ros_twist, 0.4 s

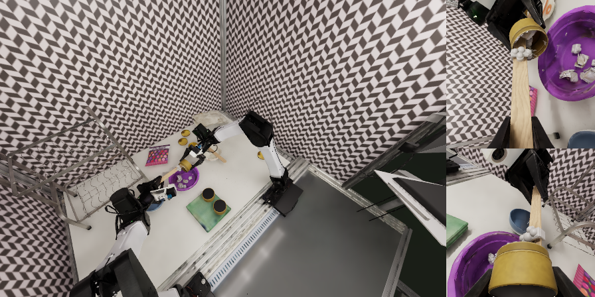R 399 -28 130, -6 96 -27, 89 17 42, 62. L 393 117 159, 54 -78 -31, -39 10 -92, 19. Camera -33 141 765, 45 -45 -77, -71 -71 0

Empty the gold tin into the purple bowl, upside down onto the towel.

right_twist: {linear: {x: 0.001, y: -0.002, z: 0.000}, angular: {x: 0.01, y: -0.01, z: 0.00}}
right_gripper: {position: 0.022}
left_twist: {linear: {x: 0.027, y: -0.017, z: 0.055}, angular: {x: 0.12, y: -0.11, z: -0.08}}
left_gripper: {position: 0.000}
